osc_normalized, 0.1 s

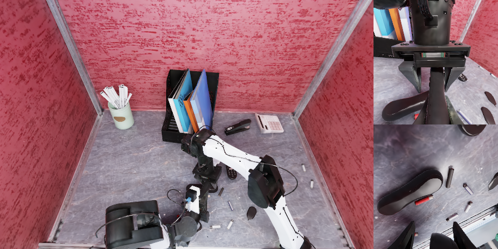R 260 -27 91, -24 -18 -95, -42 -86 27, 51. L 206 0 120, 88 -47 -9, -43 -86 27, 20. Camera -111 81 910, 65 -1 -76, -1 -100 1

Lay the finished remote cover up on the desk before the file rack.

[0.004, 0.008, 0.005, 0.051, -0.028, -0.004, -0.52, 0.000, 0.002, -0.001, -0.241, 0.128, 0.033, 1.00]
